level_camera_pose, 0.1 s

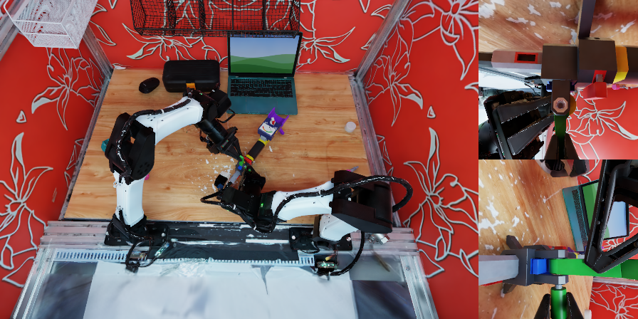R 39 779 359, -4 37 93, 27 -89 37, 12. L 5 744 391, 64 61 -46, 57 3 82, 8. Camera 869, 1 89 46, 100 -1 0
R510695340496537593527411537012 L501686348564561454557503582008

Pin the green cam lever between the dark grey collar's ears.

R507694340492537592531413538007 L503685346565559452557502582003
